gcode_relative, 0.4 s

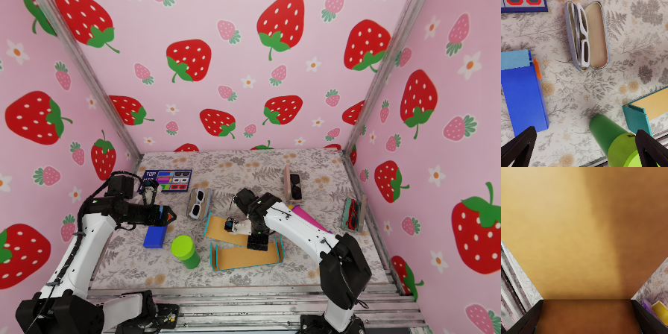R 247 -53 124, 8 6 -100, 100 -5 7, 80. L 273 291 195, 39 -30 -87, -14 -95 27, 96. Camera -77 -64 900, 64 6 -76, 7 -100 -2

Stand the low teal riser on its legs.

T1 G91 G1 X9.0 Y35.8 Z7.9 A19.6 B0.9 C-4.9 S37.9
T2 G91 G1 X-22.1 Y-63.6 Z38.2 A-10.1 B-18.0 C-11.5 S96.2
